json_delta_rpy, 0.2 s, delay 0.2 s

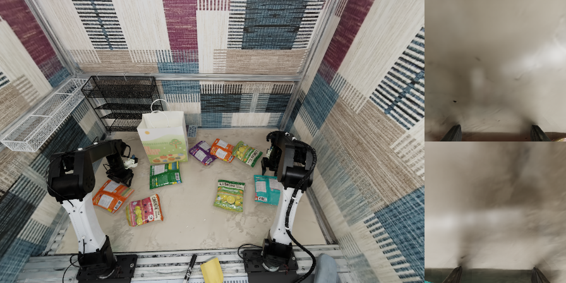R 377 -401 16, -14 4 -99, -16 -99 -1, 59. L 348 355 14, -16 7 -98, -39 -92 0, 59. Camera -109 -69 807, 68 -3 -73, -4 -100 1

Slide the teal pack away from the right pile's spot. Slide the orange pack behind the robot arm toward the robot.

{"right": {"position": {"x": -10.8, "y": -4.0, "z": -1.1}, "rotation": {"roll": -0.4, "pitch": 0.0, "yaw": -4.9}, "grip": 0.63}, "left": {"position": {"x": -12.4, "y": 6.2, "z": 0.1}, "rotation": {"roll": 1.0, "pitch": 2.1, "yaw": 0.3}}}
